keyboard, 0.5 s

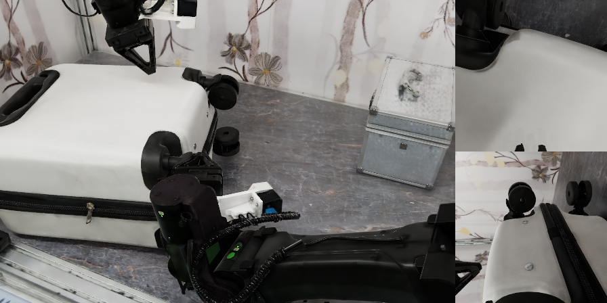R -39 459 527, 2 11 99, 0 99 -11, 55. L -135 361 696, 30 95 6, 15 1 -99, 9. Camera 642, 0 62 79, 100 0 0

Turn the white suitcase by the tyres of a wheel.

R> a13 r2 s11 q2 j1 x12 L> d11 s3 k2 q5 l1 x1
